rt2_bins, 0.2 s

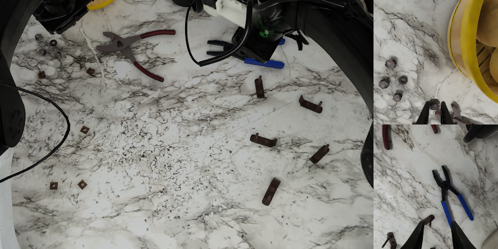R 433 -84 105, 19 24 -95, 86 -50 5, 34. L 514 254 56, 21 6 -98, 67 -73 10, 14. Camera -1 9 858, 35 2 -94, 1 -100 -1

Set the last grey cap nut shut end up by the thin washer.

0 127 121 114 101 144 155 154 127 128 117 126 131 133 255
